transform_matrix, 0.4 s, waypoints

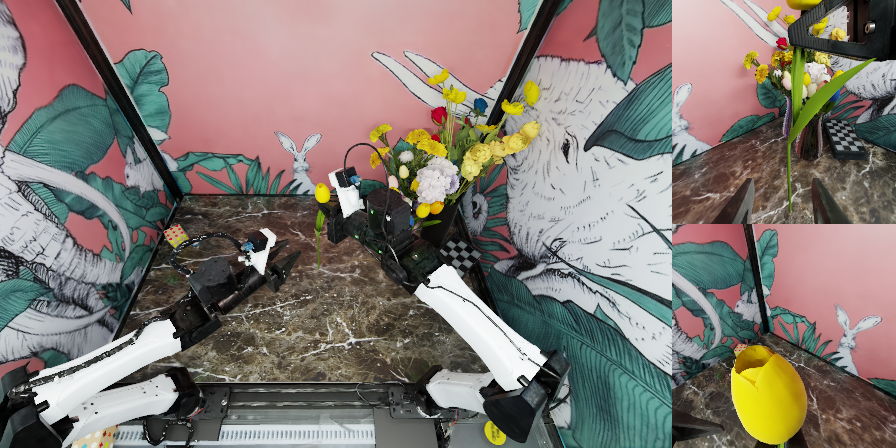R 320 -35 414, 70 69 -19, 68 -72 -12, 4. L 264 43 321, 72 -69 -4, -69 -72 0, 41. Camera -118 -53 882, 63 -2 -77, 0 -100 2
right matrix: 0.221 0.681 0.699 0.320 0.046 -0.723 0.690 -0.035 0.974 -0.120 -0.191 0.414; gripper: 0.004
left matrix: 0.030 -0.691 0.722 0.264 -0.032 -0.723 -0.690 0.043 0.999 -0.002 -0.044 0.321; gripper: 0.041

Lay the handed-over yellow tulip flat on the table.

right matrix: 0.109 0.705 0.701 0.318 0.028 -0.707 0.706 -0.026 0.994 -0.058 -0.097 0.447; gripper: 0.000
left matrix: 0.027 -0.706 0.708 0.260 -0.011 -0.708 -0.706 0.034 1.000 0.011 -0.027 0.336; gripper: 0.040
